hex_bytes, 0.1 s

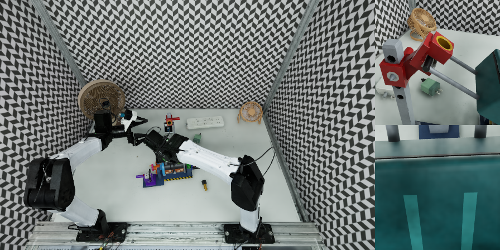R -79 693 403, -6 86 51, 99 1 10, 82. L -195 627 499, 94 18 30, 30 0 -95, 92. Camera 871, -1 77 64, 100 1 0

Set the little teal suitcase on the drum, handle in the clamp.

80080080080080080043B800800800800800800001
